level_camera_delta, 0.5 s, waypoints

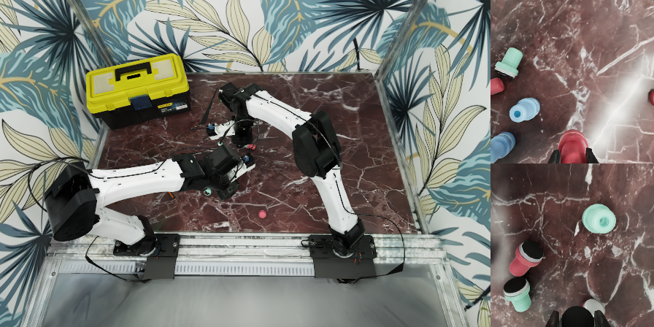R -39 809 503, -16 99 1, -7 -2 100, 24. L -52 791 334, 37 89 25, 53 1 -85, 16. Camera 879, -2 89 46, 100 2 0

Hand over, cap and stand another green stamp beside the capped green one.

R512478498499510505476 L503496501500500499484
